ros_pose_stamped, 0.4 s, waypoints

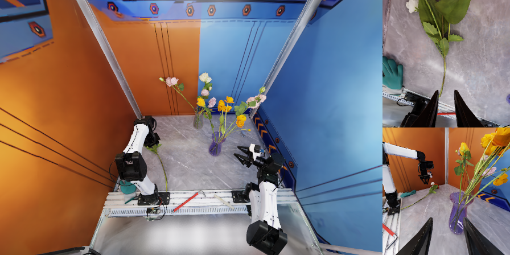R 198 -219 252, 57 82 -1, 82 -57 1, 56. L 303 319 160, 2 1 -100, 54 -84 0, 28. Camera -133 59 878, 64 -1 -77, -2 -100 -1
right_pose: {position: {x: 0.1980, y: -0.2194, z: 0.2519}, orientation: {x: -0.631, y: -0.331, z: -0.623, w: 0.323}}
right_gripper: {position: 0.0555}
left_pose: {position: {x: 0.3026, y: 0.3189, z: 0.1599}, orientation: {x: -0.959, y: -0.282, z: -0.010, w: 0.003}}
left_gripper: {position: 0.0283}

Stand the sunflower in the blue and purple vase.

right_pose: {position: {x: 0.1979, y: -0.2194, z: 0.2519}, orientation: {x: -0.630, y: -0.332, z: -0.623, w: 0.323}}
right_gripper: {position: 0.0554}
left_pose: {position: {x: 0.3464, y: 0.3569, z: 0.1228}, orientation: {x: -0.948, y: -0.288, z: -0.130, w: 0.044}}
left_gripper: {position: 0.0221}
